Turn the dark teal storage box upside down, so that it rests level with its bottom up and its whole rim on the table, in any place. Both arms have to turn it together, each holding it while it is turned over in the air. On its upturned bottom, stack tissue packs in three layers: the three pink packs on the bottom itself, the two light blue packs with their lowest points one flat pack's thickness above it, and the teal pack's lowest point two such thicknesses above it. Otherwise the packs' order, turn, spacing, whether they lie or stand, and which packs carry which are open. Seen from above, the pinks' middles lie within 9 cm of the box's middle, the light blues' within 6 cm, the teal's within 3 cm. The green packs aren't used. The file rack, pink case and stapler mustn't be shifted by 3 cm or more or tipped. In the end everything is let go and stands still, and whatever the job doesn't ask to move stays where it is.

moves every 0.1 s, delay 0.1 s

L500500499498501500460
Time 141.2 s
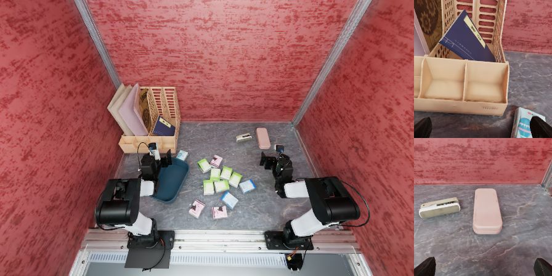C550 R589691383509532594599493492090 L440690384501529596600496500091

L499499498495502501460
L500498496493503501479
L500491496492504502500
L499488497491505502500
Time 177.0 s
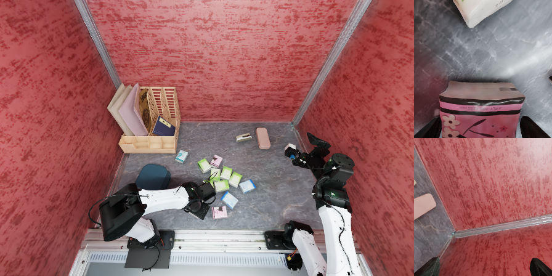C550 R597636359500512599527404511082 L490719314504599511585502447073

L501500501499500499495
L500500501499500500495
L500501500499500500491
L500501500499500500491
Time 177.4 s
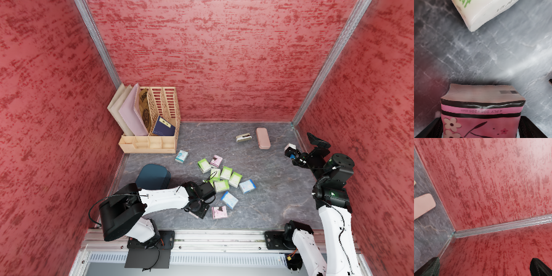C550 R597636359500511599527404511082 L490719314504599511585503447066

L501500500499500499491
L501499500500500499491
L501489500500500499491
L501479500500500500491
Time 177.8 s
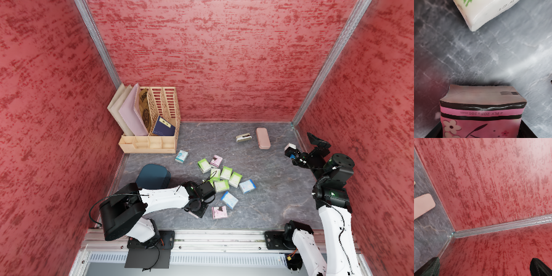C550 R597636359500511599527404511082 L490719314504599510585502447054

L500463500500500500491
L500449502501500499491
L485453506501498499491
L468465509499497501491
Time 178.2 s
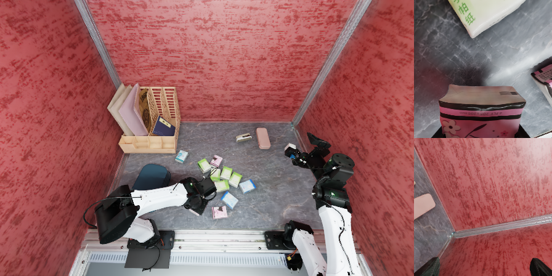C550 R597636359500511599527404511082 L491707316507599512585500447046

L461479507498496503495
L460485507498497503495
L462486508499499502495
L469489507499499501506
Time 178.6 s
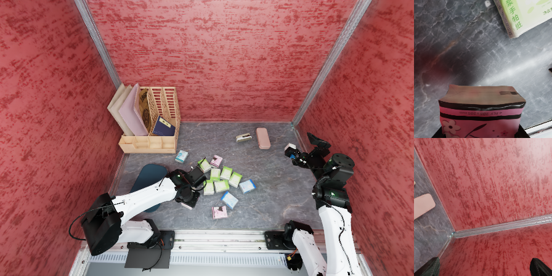C550 R597636359500511599527404511082 L480703320505599511589501454046

L467490507499500501500
L465491507499500501500
L473492505
L472491505500501501500
